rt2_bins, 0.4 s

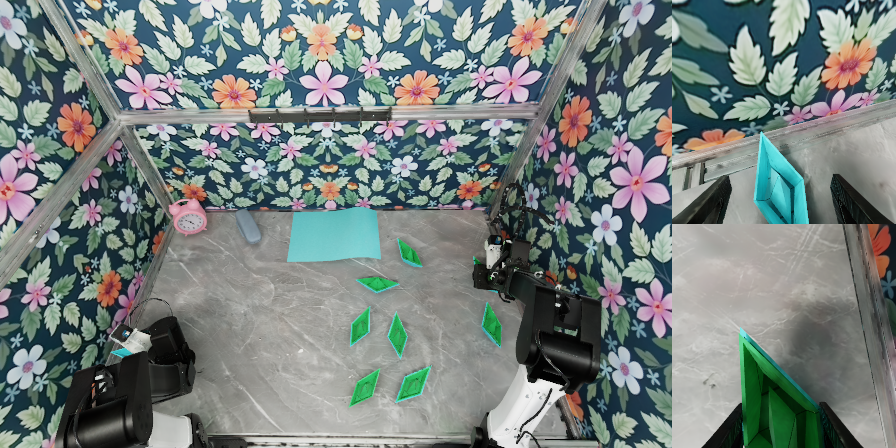R 445 -418 50, 57 -3 -82, -8 -100 -2, 49. L 219 513 82, 30 89 -34, 95 -32 0, 73. Camera -85 -24 910, 65 4 -76, 2 -100 -3

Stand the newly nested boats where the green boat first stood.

0 128 127 120 128 128 127 123 128 128 128 128 128 128 53
